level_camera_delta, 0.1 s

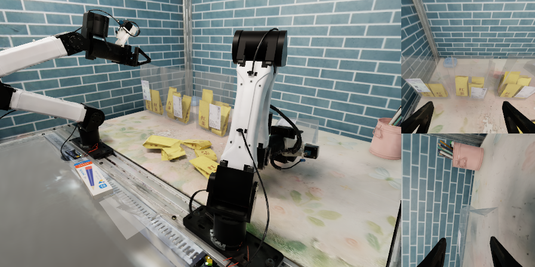R 300 302 661, 86 11 49, -1 98 -21, 55. L -226 86 933, 65 27 71, 74 0 -68, 88. Camera 377, 0 39 92, 100 0 0

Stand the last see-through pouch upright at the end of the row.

R505509492502502505499 L500500500500500500501
